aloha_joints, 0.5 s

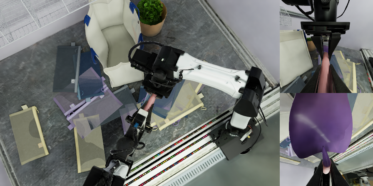R joints 36 106 97 -80 -13 93, 264 -70 160, -12 19 -97, -85 -53 0, 19. L joints -52 100 20 81 4 2, 239 -29 155, 54 -84 0, -84 -54 0, 23. Camera 102 87 1010, 22 -13 -97, -51 -86 0
[-0.915, 1.742, 0.344, 1.416, 0.077, 0.028, 0.24, 0.630, 1.852, 1.695, -1.404, -0.220, 1.619, 0.20]

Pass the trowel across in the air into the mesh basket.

[-0.915, 1.736, 0.345, 1.409, 0.077, 0.028, 0.17, 0.630, 1.853, 1.695, -1.404, -0.219, 1.619, 0.51]
